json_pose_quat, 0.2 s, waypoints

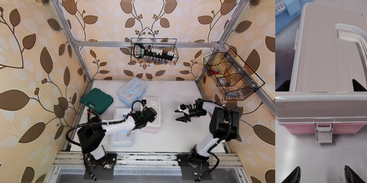R 284 -234 93, 9 84 -53, 99 -12 -1, 62. L 288 0 123, 71 -21 -67, -9 -98 20, 81. Camera -130 60 882, 64 1 -77, 1 -100 0
{"right": {"position": [0.284, -0.234, 0.093], "rotation": [0.325, -0.656, -0.579, -0.359], "gripper": 0.062}, "left": {"position": [0.288, 0.000, 0.123], "rotation": [0.111, 0.914, -0.004, 0.391], "gripper": 0.081}}

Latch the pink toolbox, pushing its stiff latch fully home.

{"right": {"position": [0.288, -0.218, 0.084], "rotation": [0.334, -0.648, -0.579, -0.366]}, "left": {"position": [0.282, 0.002, 0.112], "rotation": [0.101, 0.922, -0.016, 0.373], "gripper": 0.064}}
